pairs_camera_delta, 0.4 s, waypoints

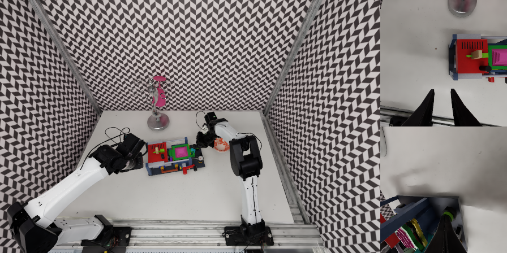R 44 113 993, -50 51 70, 86 39 33, 0. L -248 158 775, -7 20 98, 98 -14 10, 30. Camera 880, -1 -63 -77

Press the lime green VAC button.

R: position x=+3 y=+7 z=+7 rotation rx=-0.7 ry=+0.6 rz=-0.4 | L: position x=+0 y=+0 z=+0 grip=-1
